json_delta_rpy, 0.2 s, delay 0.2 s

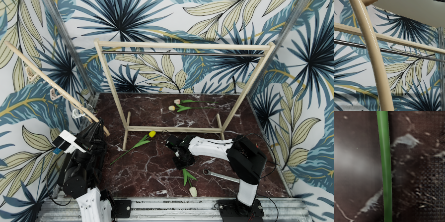R 198 -46 13, -1 0 -100, 41 -91 0, 29. L 194 268 436, 69 -44 58, -56 -83 4, 7. Camera -109 60 881, 62 -2 -79, -1 -100 2

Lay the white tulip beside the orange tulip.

{"right": {"position": {"x": 0.0, "y": 0.6, "z": 0.0}, "rotation": {"roll": 0.2, "pitch": 0.1, "yaw": 0.2}, "grip": 0.00}, "left": {"grip": 0.00}}
